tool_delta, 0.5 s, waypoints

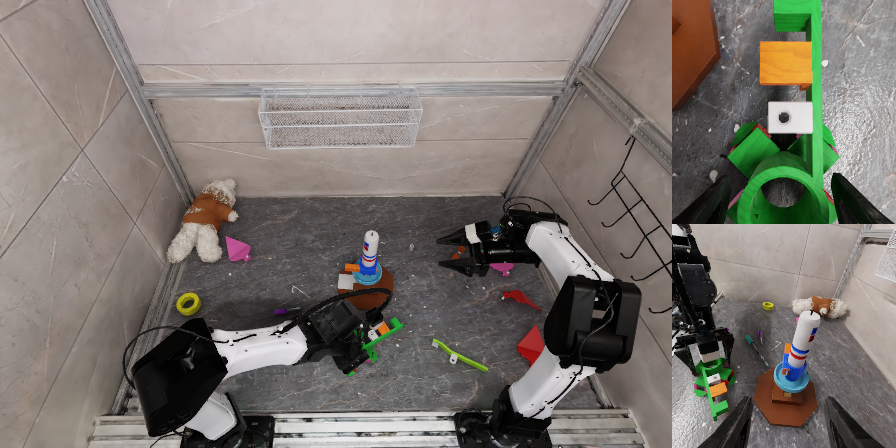R 252 645 453, -98 19 10, 7 -17 98, 53. L 46 846 309, 44 86 25, 50 0 -87, 73. Camera 897, 0 77 64, 100 0 0

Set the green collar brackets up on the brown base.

R500500501500501501499 L497501502499500500501
